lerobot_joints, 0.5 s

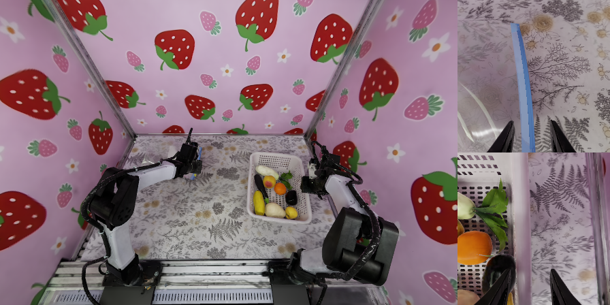R joints -22 86 56 -41 -7 -13, 309 -413 103, 36 -5 -93, -15 -99 -1, 45. L joints -24 114 74 -11 -9 -11, 466 115 66, 61 -12 -78, -19 -98 0, 37. Camera -51 -55 796, 64 0 -77, -1 -100 0
{"right_j1.pos": -21.8, "right_j2.pos": 85.6, "right_j3.pos": 56.4, "right_j4.pos": -40.9, "right_j5.pos": -6.6, "right_j6.pos": -12.7, "right_grip.pos": 49, "left_j1.pos": -24.3, "left_j2.pos": 114.5, "left_j3.pos": 73.9, "left_j4.pos": -11.0, "left_j5.pos": -9.5, "left_j6.pos": -11.1, "left_grip.pos": 40}

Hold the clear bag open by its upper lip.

{"right_j1.pos": -20.8, "right_j2.pos": 83.8, "right_j3.pos": 64.6, "right_j4.pos": -51.0, "right_j5.pos": -6.5, "right_j6.pos": -12.8, "right_grip.pos": 50, "left_j1.pos": -23.9, "left_j2.pos": 126.3, "left_j3.pos": 82.3, "left_j4.pos": -5.9, "left_j5.pos": -11.3, "left_j6.pos": -12.1, "left_grip.pos": 39}
